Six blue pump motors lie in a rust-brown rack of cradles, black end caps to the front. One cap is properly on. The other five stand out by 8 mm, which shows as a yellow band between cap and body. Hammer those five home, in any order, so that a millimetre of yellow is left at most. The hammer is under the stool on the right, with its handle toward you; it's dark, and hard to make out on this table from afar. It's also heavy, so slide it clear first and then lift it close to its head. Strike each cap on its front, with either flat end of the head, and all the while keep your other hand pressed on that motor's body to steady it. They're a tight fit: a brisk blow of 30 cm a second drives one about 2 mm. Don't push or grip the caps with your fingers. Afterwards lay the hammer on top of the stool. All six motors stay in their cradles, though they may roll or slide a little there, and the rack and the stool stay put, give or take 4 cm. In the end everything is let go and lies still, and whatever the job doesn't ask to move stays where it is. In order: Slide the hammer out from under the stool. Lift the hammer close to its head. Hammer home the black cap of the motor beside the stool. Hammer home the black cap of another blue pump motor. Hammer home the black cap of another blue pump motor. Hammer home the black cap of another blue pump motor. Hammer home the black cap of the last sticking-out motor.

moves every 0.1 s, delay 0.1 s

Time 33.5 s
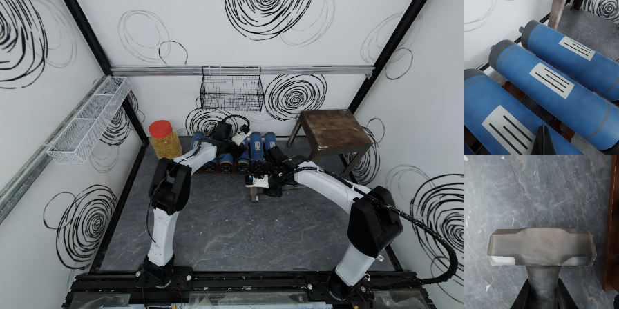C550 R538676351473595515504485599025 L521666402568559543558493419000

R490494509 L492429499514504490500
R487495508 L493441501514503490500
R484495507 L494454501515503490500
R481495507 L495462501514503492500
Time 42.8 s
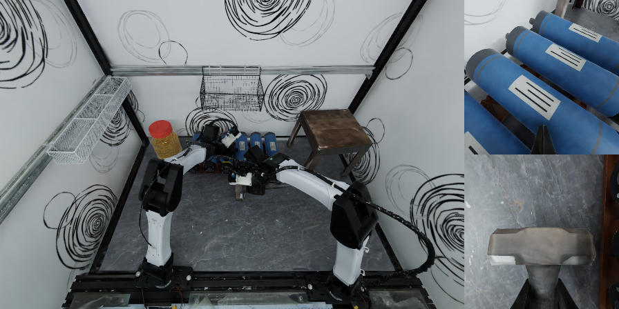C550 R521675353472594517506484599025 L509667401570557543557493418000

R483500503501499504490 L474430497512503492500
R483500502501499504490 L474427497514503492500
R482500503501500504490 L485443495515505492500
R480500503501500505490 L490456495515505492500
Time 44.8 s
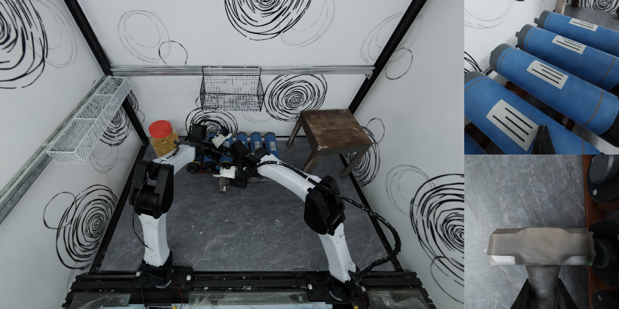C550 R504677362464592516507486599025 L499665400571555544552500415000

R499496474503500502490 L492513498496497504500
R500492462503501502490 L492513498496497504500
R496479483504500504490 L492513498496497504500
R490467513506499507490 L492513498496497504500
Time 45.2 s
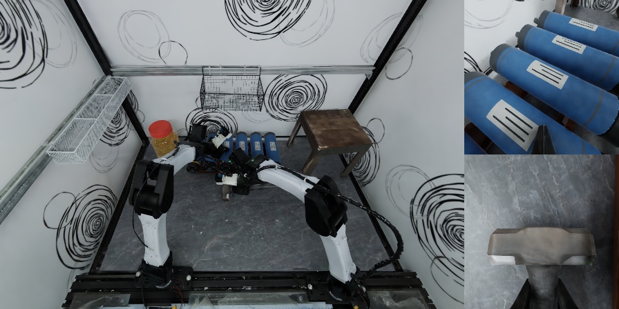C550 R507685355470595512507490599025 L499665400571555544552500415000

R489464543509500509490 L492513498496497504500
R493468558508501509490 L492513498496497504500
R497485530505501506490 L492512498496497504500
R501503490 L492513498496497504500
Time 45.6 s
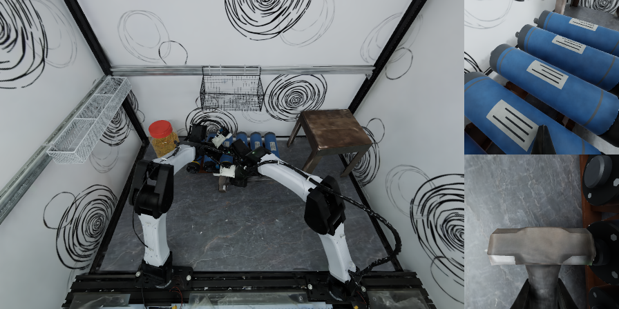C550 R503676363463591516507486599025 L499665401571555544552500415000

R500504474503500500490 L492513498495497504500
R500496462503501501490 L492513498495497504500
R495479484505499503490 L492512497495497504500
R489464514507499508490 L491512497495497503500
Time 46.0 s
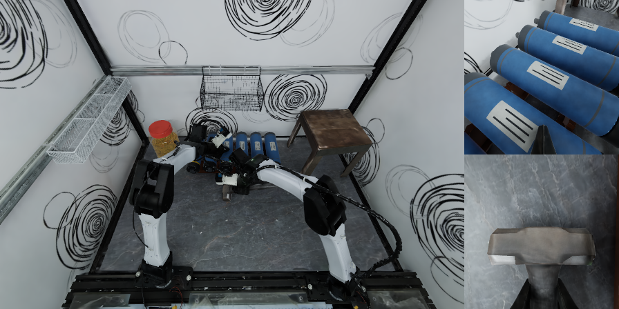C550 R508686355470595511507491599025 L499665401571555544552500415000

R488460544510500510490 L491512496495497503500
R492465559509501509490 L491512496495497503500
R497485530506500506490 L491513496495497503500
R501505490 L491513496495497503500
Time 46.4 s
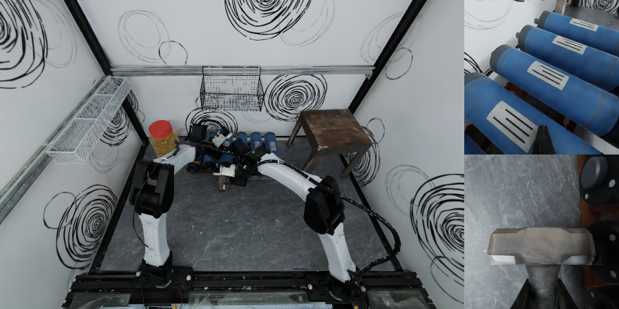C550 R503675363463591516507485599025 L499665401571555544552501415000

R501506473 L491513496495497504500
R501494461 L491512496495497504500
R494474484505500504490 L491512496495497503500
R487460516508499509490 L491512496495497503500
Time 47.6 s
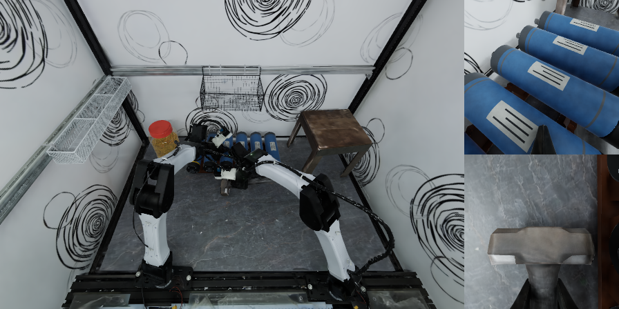C550 R506685362468594512507490599025 L499665401571555544552501415000

R489460487508499508490 L492512495495497503500
R486457491509499510490 L492512495495497503500
R489463492508500509490 L492512495495497503500
R493472491506500507490 L492512495495497503500
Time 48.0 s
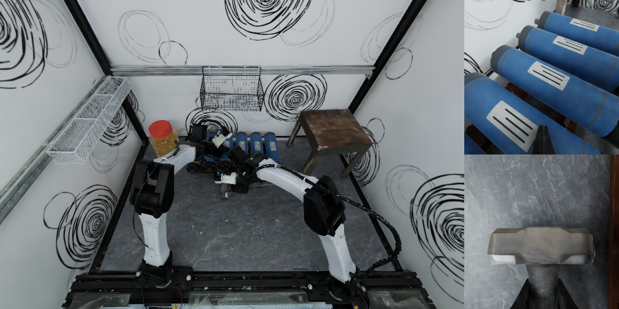C550 R505683358467593513506488599025 L499665401571555544552501415000

R497480489504500505490 L492512495495497503500
R497483489503500504490 L492512495495497503500
R497480492504500504490 L492512495495497503500
R495476496505500505490 L492513495495497503500
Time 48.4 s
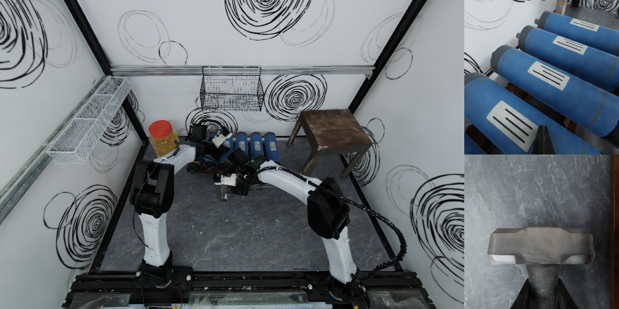C550 R505683355467593513507488599025 L499665401571555544552501415000

R495473498505500505490 L492512495495497503500
R496473499506500505490 L492512495495497503500
R496474499505500505490 L492513495495497503500
R496474499505500505490 L493512495495497503500
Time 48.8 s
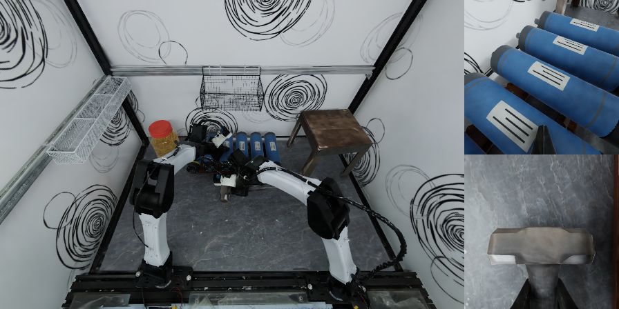C550 R505683355467593513507488599025 L499665401571555544552501415000

R496474499505500505490 L493512495495497503500
R496476499505499505490 L492512495495497503500
R496482499504499504490 L492512495495497503500
R497492500502499503490 L492513495495497503500
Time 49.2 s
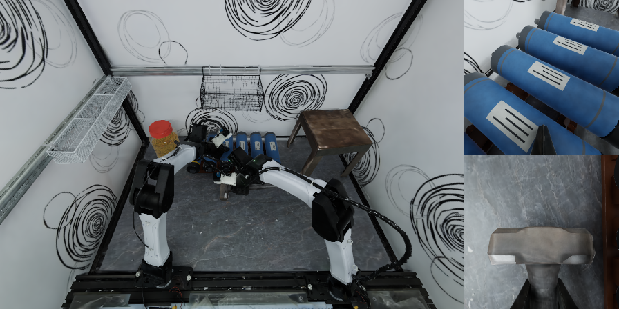C550 R505677354464592517507485599025 L499665401571555544552501415000

R498502501 L492512495495497503500
R499508501 L492512495495497503500
R500508500 L492512495495497503500
R499506501 L492512495495497503500
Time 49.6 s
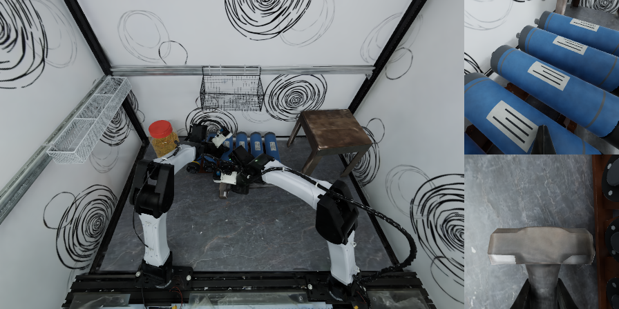C550 R504675354462591518507483598025 L499665401571555544552501415000

R499505502 L492512495495497503500
R499505502 L492513495495497503500
R499504501 L492512495495497503500
R499505501 L492512495495497503500
R499505500 L492512495495497503500
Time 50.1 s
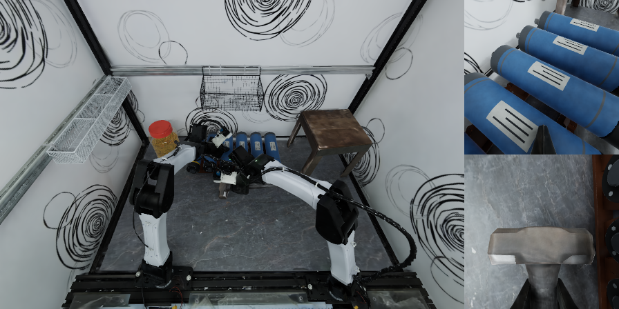C550 R504675354462591518507483598025 L499665401571555544552501415000

R499505500 L492513495495497503500
R500505500 L492513495495497503500
R500505501 L493512495495497503500
R496505500 L493497495497494500500
R491505500500500501490 L492482495499491497500
R488503501500501503490 L491467496501487494500
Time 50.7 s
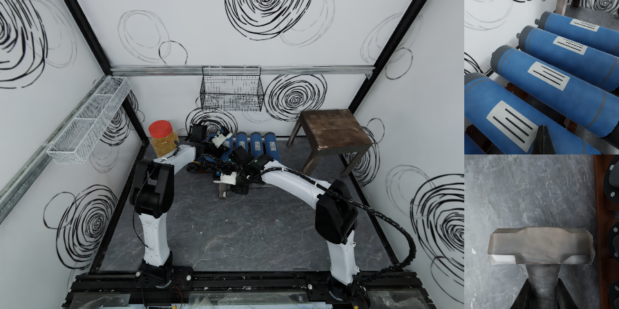C550 R504676354462591517507484598025 L499665401571554545553501415000

R488499501501501503490 L492466497501489495500
R483497500501501505490 L482458498503490493500
R478497499500500507490 L473449501506492492500
R475498498500500508490 L461449501507494493500
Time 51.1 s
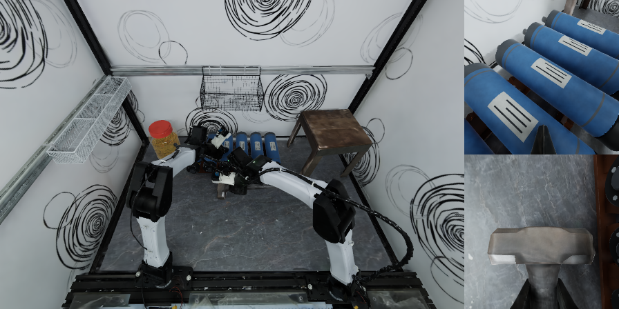C550 R502677355460590518508484598025 L497665399568555549561496421000

R472498499500500508490 L453448504509496494500
R471496500501501509490 L455444505512500493500
R471494501501501510490 L459438503516503493500
R470491503501501510490 L459441502516504494500
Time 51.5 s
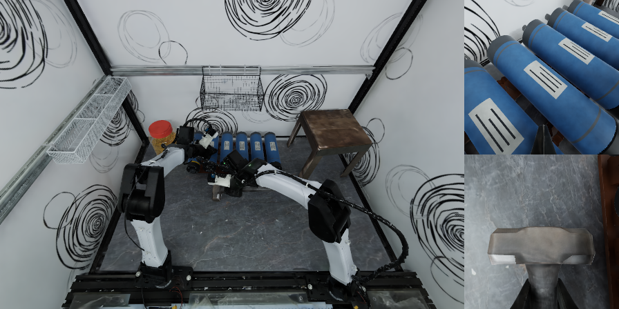C550 R496679353456588516508486599025 L483666399564558550567490426000

R469489504502501511490 L458443502515504496500
R468488504502501511490 L458444502515504496500
R466485505503501512490 L463439503517506495500
R465482505503501513490 L471442506520507495500
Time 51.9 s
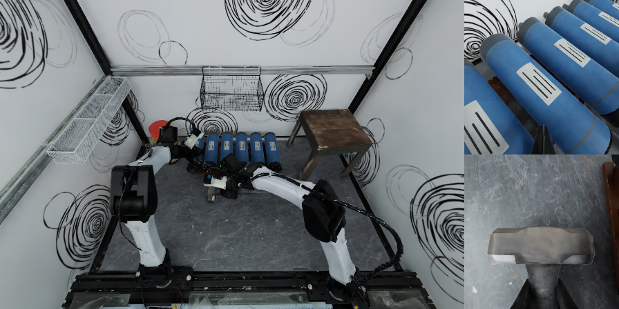C550 R491682352453587515509488599025 L467667398563559550569487429000

R463479506504501514490 L475450507520507496500
R462478507504501515490 L488462506518507498500
R461477508505500515490 L496471507515507500500
R461476508505500515490 L500479507512505502500
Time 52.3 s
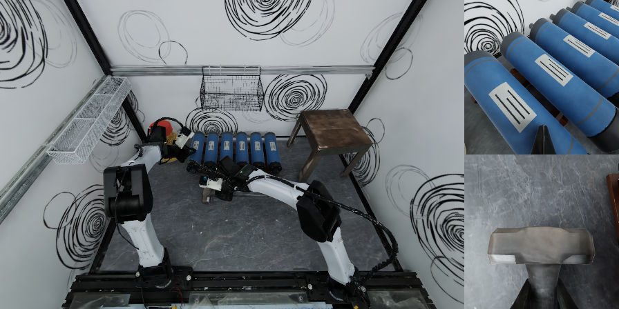C550 R485684351448584515511489599025 L459665398565557551567489427000

R461475509505500515490 L500487507510504503500
R461474508505500516490 L499494507508503504500
R460473508505500516490 L498501507506502505500
R460472508506500517490 L497507507504501505500
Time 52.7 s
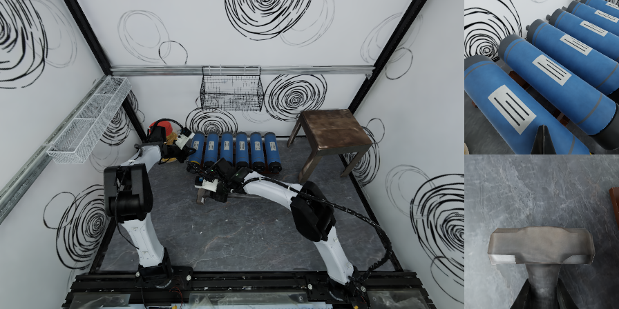C550 R479685351444581515511490599025 L459665398566556550564493424000

R458471509506500517490 L496514506502500506500
R458469509506500518490 L496513506501499506500
R457468509506500518490 L496513505500498506500
R464466524507500517490 L496513504499497505500
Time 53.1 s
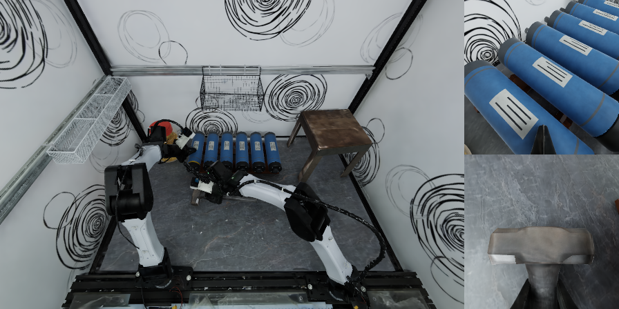C550 R473687350440578514512492599025 L459665399567555551562496422000

R471464539507500515490 L495513503499497505500
R477462553507500514490 L495513503499497505500
R485462558507501512490 L496513503499497505500
R493465531507501509490 L496513503499497505500
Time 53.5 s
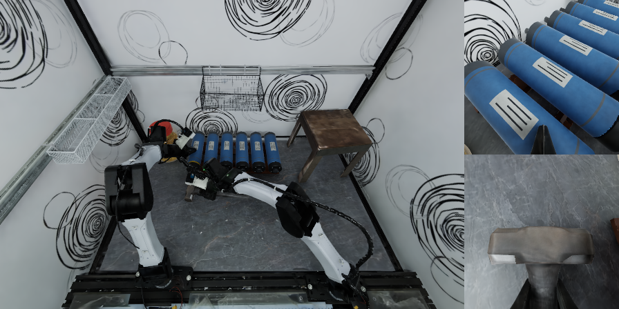C550 R465687358434574514512493599025 L459665399567555551562496422000

R495469498506500507490 L496513503499497505500
R494472471504500505490 L495513503499497505500
R491464459506500506490 L495513503499497505500
R484444487509500510490 L496513503499497505500
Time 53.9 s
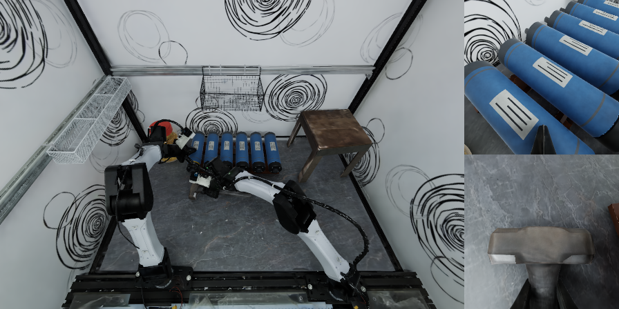C550 R469694359437576513514495599025 L459665399567555551562496422000

R482438514509499512490 L496513503499497505500
R483439543510500513490 L496513503499497505500
R487442547511502513490 L495513503498497505500
R493455555510503511490 L495513503499497505500
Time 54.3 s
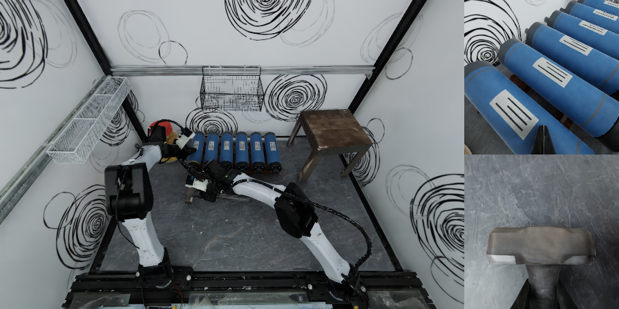C550 R465688356435575511511495599025 L459665399567555551562497422000

R497471522507502507490 L496513503498497505500
R493482490504499505490 L496513503499497505500
R492479473506500505490 L495513503498497505500
R490468462506500506490 L495513503498497505500
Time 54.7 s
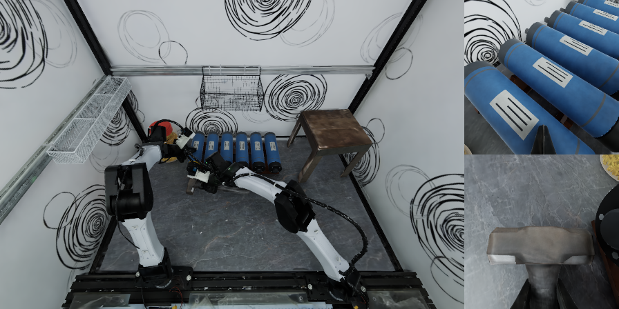C550 R468690362435574514513494599025 L459665399567555551562497422000

R484445488509500510490 L496513503498497505500
R481436515510500512490 L495513503498497505500
R483437528510501513490 L495513503498497505500
R487439546511502514490 L495513502498497505500
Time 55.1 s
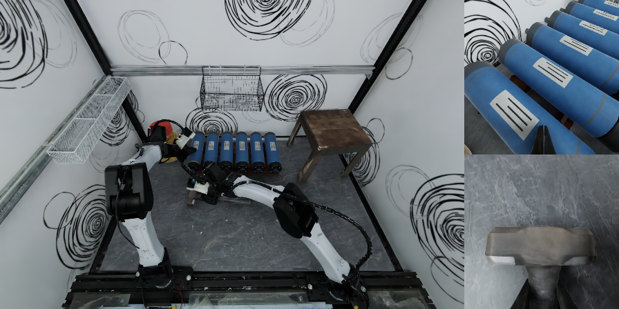C550 R467692353437577510511495599025 L459665399567554551562497422000

R491452556510502512490 L496513502498497505500
R493468529507501508490 L495513502498497505500
R494481496504500505490 L495513502498497505500
R494480474505501505490 L495513502498497505500
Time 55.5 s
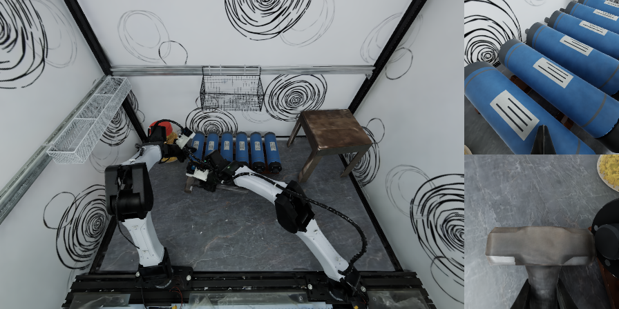C550 R465685363433573514513493599025 L459665399567554551562497422000

R492469464506501506490 L495513502498497505500
R485446488509500510490 L495513502498497505500
R481436516510499512490 L495513502498497505500
R482436529511500514490 L495513502498497505500
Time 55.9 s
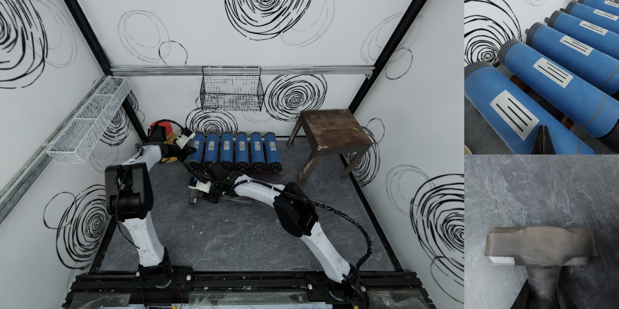C550 R469695353438578511512496599025 L459665399567554551562497422000

R486439547511501514490 L495513502498497505500
R491453556510502512490 L495513502498497505500
R493468543507501508490 L495513502498497505500
R495480512505500506490 L495513502498497505500
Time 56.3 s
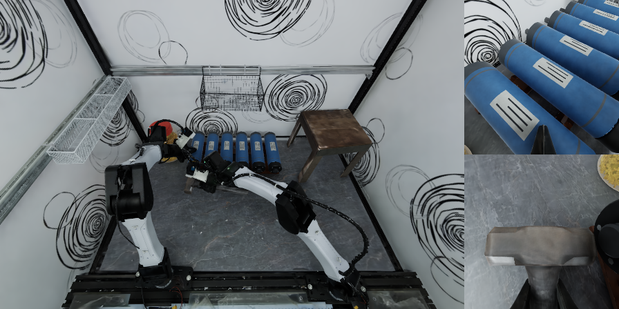C550 R465684363432572514513492599025 L459665399567554551562497422000

R496478494506501505490 L495513502498497505500
R494471484506501506490 L495513502498497505500
R490456482508500508490 L495513502498497505500
R482435485511500512490 L495513502498497505500
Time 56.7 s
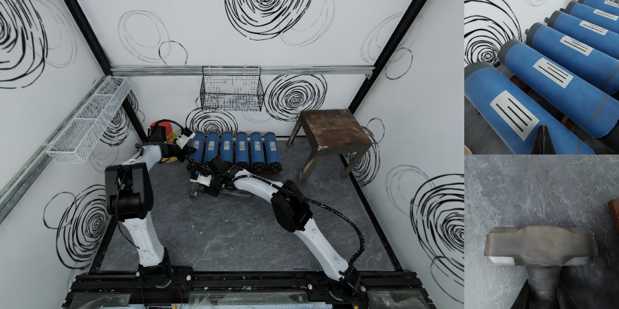C550 R469695362437577512514496599025 L459665399567554551562497422000

R481435487510500512490 L495513502498497505500
R482435493511500513490 L495513502498497505500
R484436498511501513490 L495513502498497505500
R487436502511502513490 L495513502498497505500
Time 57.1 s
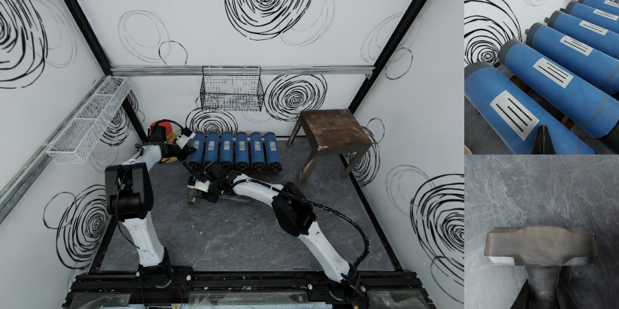C550 R468695354438577510511496599025 L459665399567554551562497422000

R487435504511503513490 L495513502498497505500
R487435504511502513490 L495513502498497505500
R485434505511502513490 L495513502498497505500
R484433507511501513490 L495513502498497505500
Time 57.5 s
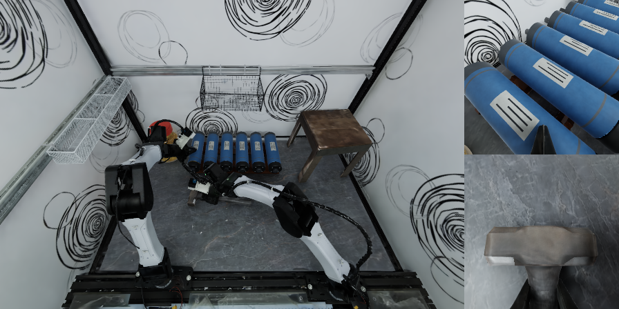C550 R469695353438578510512496599025 L459665399567554551562497422000

R484433508511501513490 L495513502498497505500
R485433509512501513490 L495513502498497505500
R485433509512501513490 L495513502498497505500
R485433509511501513490 L495513502498497505500
R485433509511501513490 L495513502498497505500
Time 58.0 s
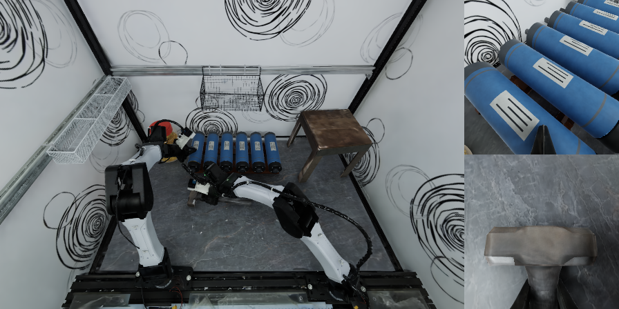C550 R468695352438578511512496599025 L459665399567554551562497422000

R485435509511501513490 L495513502498497505500
R487443508510501512490 L495513502498497505500
R489455507508501510490 L495513502498496505500
R493473506505501507490 L495513502498496505500
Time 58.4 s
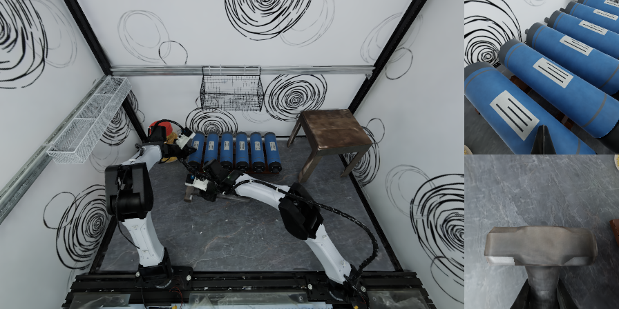C550 R466683353432572515513491599025 L459665399567554551562497422000

R496492505503501503490 L495513502498497505500
R499506504 L495513502498497505500
R500511503 L495513502497497505500
R500511503 L495513502497497505500
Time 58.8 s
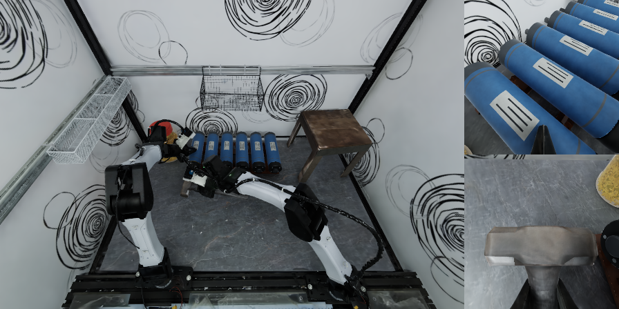C550 R464676354429568518514488598025 L459665399567554551562497422000

R500510502 L495513502498496505500
R500510502 L495513501498496505500
R500510502 L495513501498496505500
R500509502 L495513501498497505500
R499509502 L495513501498496505500
R499509501 L495513501498496505500
R499509501 L495513501498496505500
R499508501 L495513501498496505500
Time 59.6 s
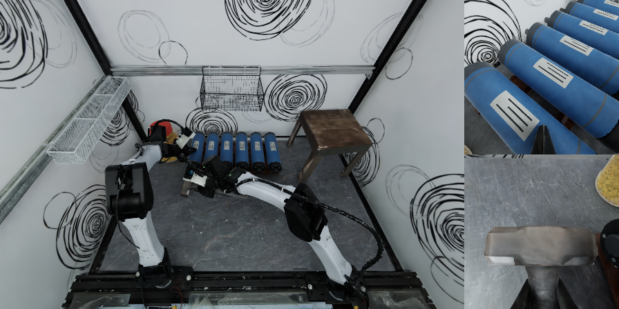C550 R464677354429568519514488598025 L459665400567555551562497422000

R499505501 L495513501498496505500
R499502502 L495513501498496505500
R499498501 L495513501498496505500
R499496501 L495513501498497505500
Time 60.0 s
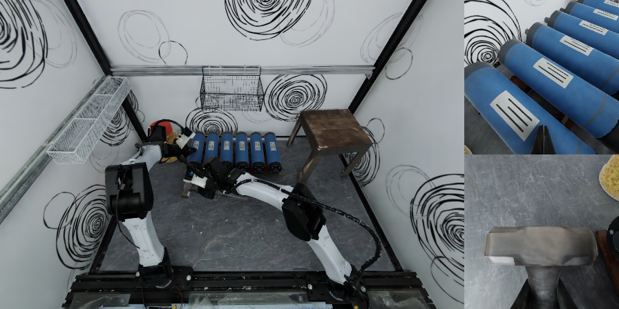C550 R464679354430569518514489598025 L459665400567555551562497422000

R499496501 L495513501498497505500
R499496501 L495513501498496505500
R499496501 L495513501498496505500
R499496501 L495513501498496505500
R499496501 L495513501498496505500
R498495501 L495513501498496505500
R498495502 L495513501498496505500
R498494502 L495513501498497505500
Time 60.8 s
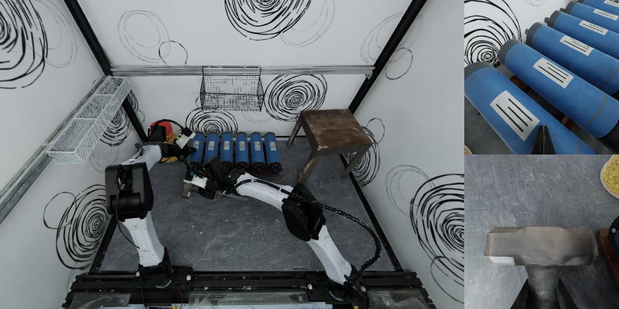C550 R465680354431570518514489598025 L459665400567555551562497422000

R498494502 L495513501498496505500
R498493515 L495513501498496505500
R498493529 L495513501498496505500
R497492542 L495513501498496505500
R498493552 L495513501498496505500
R501495522 L495513501498496505500
R502497488 L495513501498497505500
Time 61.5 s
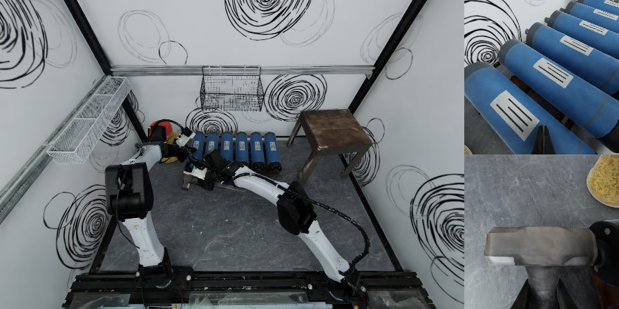C550 R463679364429569517514489598025 L459665400567555551562497422000

R503497473 L495513501498496505500
R503488462 L495513501498496505500
R495468484504500504490 L495513501498496505500
R485448513507498510490 L495513501498497505500
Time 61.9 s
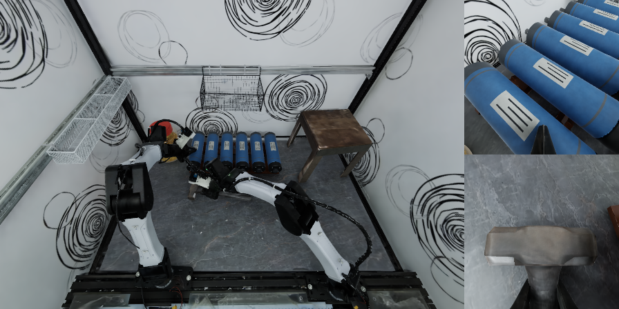C550 R469693357438577514514494599025 L459665400567555551562497422000

R482436528510499514490 L495513501498496505500
R486442544509500513490 L495513501498496505500
R494465549506500508490 L495513501498496505500
R499488522502499503490 L495513501498496505500
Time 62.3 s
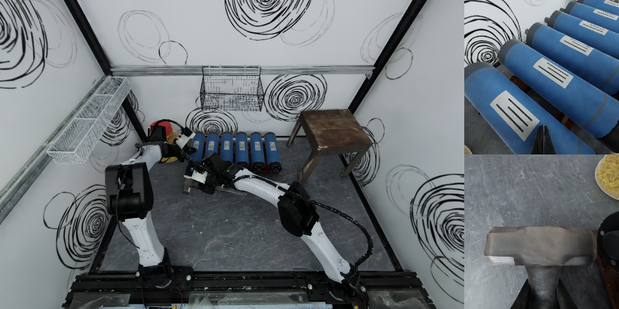C550 R463679362430569518514489598025 L459665400567555551562497422000

R501507496 L495513501497497504500
R506510488501502498490 L495513501497496504500
R505501483 L495513501497496504500
R501477483503501502490 L495513501497497504500
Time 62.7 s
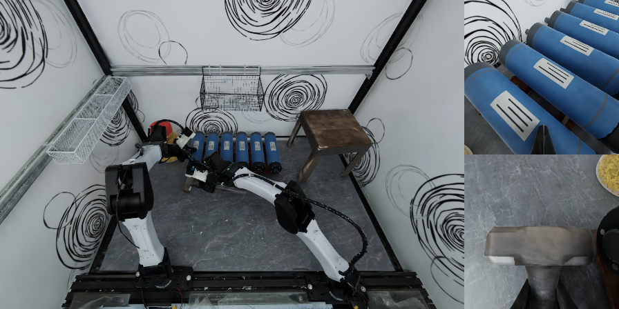C550 R465688362433572515513492599025 L459665400567554551562498422000

R491451486507500508490 L495513501497497505500
R484434490509499512490 L495513501497497505500
R484436490509499512490 L495513501497496504500
R487446491507499510490 L495513501497496504500
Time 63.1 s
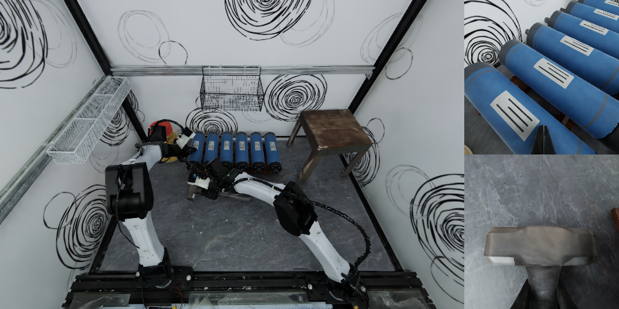C550 R467690358435575515514493599025 L459665400567555551562498422000

R491458491505500508490 L495513501497497504500
R495468492504500506490 L495513501498497505500
R497471494503500505490 L495513501497497505500
R497468497504500505490 L495513501497496504500
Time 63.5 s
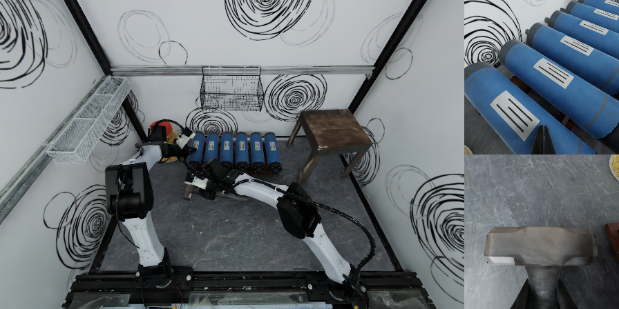C550 R465686355433572515513491599025 L459665400567555551562498422000

R495463499505501505490 L495513501497496504500
R495461500505501506490 L495513501497496504500
R495462500505500506490 L495513501498497505500
R494461499504500506490 L495513501498497505500
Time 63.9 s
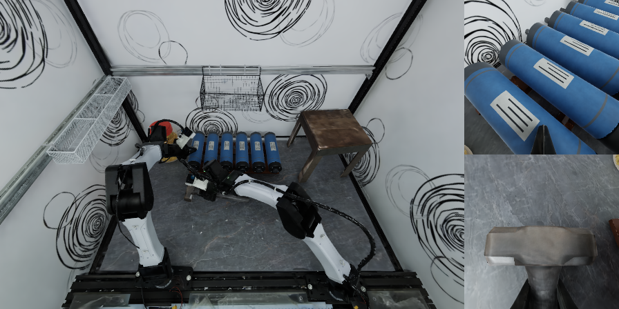C550 R466688355433573516514491599025 L459665400567555551562498422000

R494461499504500506490 L495513501497497504500
R494461499505500506490 L495513501497496504500
R494463499505500506490 L495513501497496504500
R495469499504499505490 L495513501497497504500
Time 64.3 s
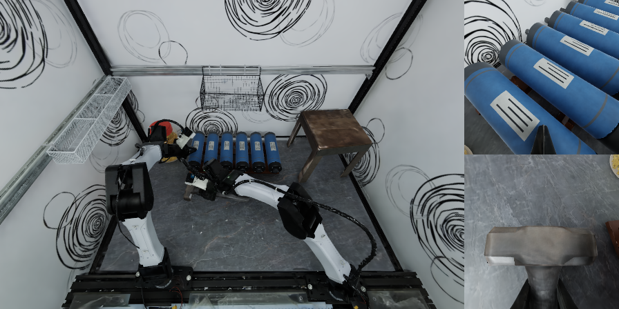C550 R465684355432572517514490599025 L459665400567555551562498422000

R497480500502499504490 L495513501498497505500
R498495501 L495513501497497505500
R499508502 L495513501497496504500
R499512502 L495513501497496504500
